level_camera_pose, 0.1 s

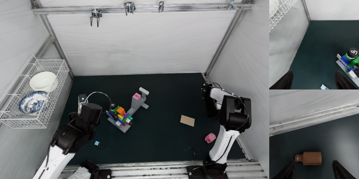R 535 835 484, 53 84 -11, -21 0 -98, 67. L -241 582 343, -37 54 76, 93 21 30, 77. Camera 875, 0 77 64, 100 1 0
R634709371553584489479500402067 L440645336463554576593521530077

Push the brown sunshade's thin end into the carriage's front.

R634711372553584489481499402068
